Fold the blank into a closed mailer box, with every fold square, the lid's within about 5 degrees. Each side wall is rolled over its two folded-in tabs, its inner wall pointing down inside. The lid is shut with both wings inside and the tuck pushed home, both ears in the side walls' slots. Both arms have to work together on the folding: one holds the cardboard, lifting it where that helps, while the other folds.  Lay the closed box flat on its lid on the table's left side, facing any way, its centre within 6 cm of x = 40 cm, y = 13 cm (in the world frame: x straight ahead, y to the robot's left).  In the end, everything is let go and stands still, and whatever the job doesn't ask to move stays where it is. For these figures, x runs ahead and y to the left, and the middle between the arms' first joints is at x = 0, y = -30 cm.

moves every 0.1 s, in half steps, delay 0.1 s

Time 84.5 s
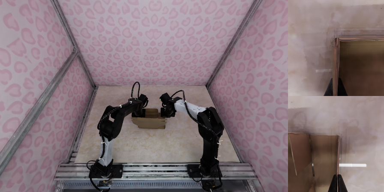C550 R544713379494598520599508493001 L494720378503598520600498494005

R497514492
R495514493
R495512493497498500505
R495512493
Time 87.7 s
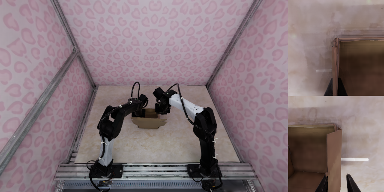C550 R532700377491599514599510493029 L494720378503598521600498494005

R523458504510498506500
R522458506510498506500
R522456506510500506500
R522456506509500505500
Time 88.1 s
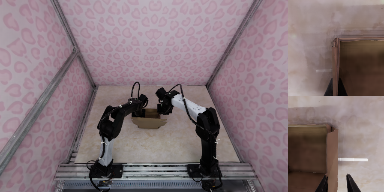C550 R536700377491599514599510494029 L494720378503598521600498494005

R517454505509500505500
R512454505509498505500
R509454502509498505500
R506454502509500505500
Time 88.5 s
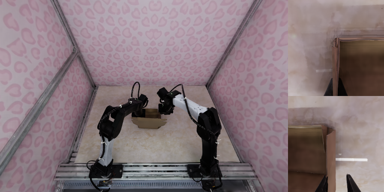C550 R538701377491599514599510494029 L494720378503598521600498494005

R506454502509500505500
R506454502509500505500
R506458502509500505500
R504474501
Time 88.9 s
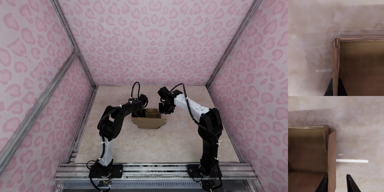C550 R538696378488598518599513494029 L494720378503598521600498494005

R503492500
R501504498
R501506498
R500506500
